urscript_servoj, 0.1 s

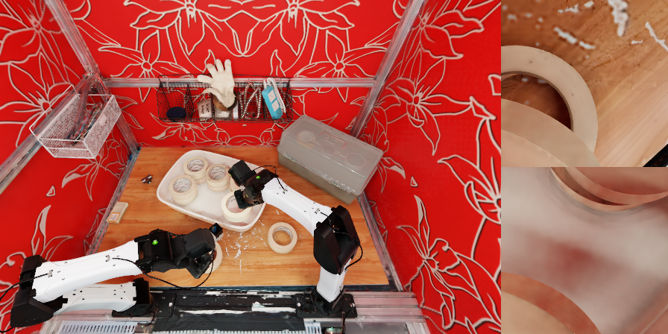R joints 43 102 88 -54 8 19, 325 -39 145, 37 14 -92, 37 -93 1, 26. L joints -68 63 52 -59 -9 -25, 109 92 137, 27 -26 -93, -67 -74 1, 23. Camera -133 -54 880, 65 0 -76, 0 -100 0
servoj([0.7469, 1.7889, 1.5385, -0.9366, 0.1470, 0.3283]) # right
rq_move(181) # right
servoj([-1.1894, 1.1065, 0.9135, -1.0235, -0.1533, -0.4346]) # left
rq_move(188) # left

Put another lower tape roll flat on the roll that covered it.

servoj([0.6584, 1.4628, 1.2497, -0.9349, 0.0867, 0.2016]) # right
rq_move(222) # right
servoj([-1.1455, 1.2315, 0.8354, -0.7797, -0.1378, -0.3863]) # left
rq_move(222) # left
